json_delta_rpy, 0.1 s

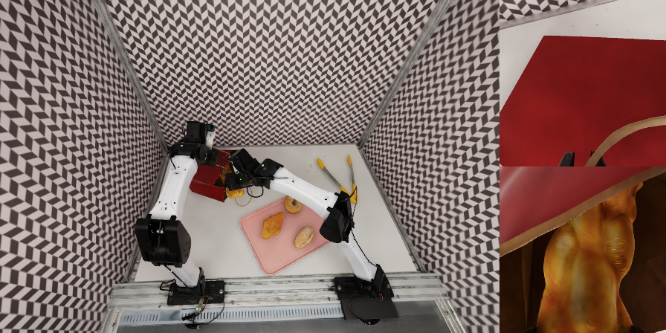R 365 172 185, 40 48 -78, 42 -85 -31, 55. L 439 259 262, 63 -9 -77, -23 -97 -7, 8. Camera -112 116 881, 62 -2 -78, -3 -100 0

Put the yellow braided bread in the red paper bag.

{"right": {"grip": 0.56}, "left": {"grip": 0.08}}
